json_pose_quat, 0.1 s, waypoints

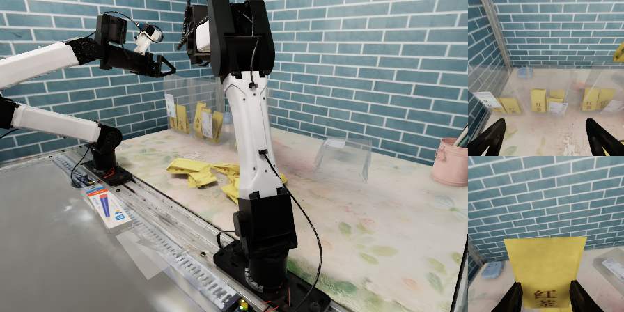R 388 101 332, 99 0 -14, -1 -99 -14, 49. L 235 301 292, 96 1 -27, 1 -100 0, 88. Camera -292 -502 377, 67 63 -39, 68 -73 0
{"right": {"position": [0.388, 0.101, 0.332], "rotation": [0.049, -0.752, 0.052, -0.656], "gripper": 0.049}, "left": {"position": [0.235, 0.301, 0.292], "rotation": [0.002, -0.796, -0.003, -0.605], "gripper": 0.088}}

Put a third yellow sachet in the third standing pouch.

{"right": {"position": [0.398, 0.110, 0.305], "rotation": [0.008, -0.751, 0.032, -0.660], "gripper": 0.038}, "left": {"position": [0.235, 0.300, 0.291], "rotation": [0.003, -0.796, -0.003, -0.605], "gripper": 0.089}}
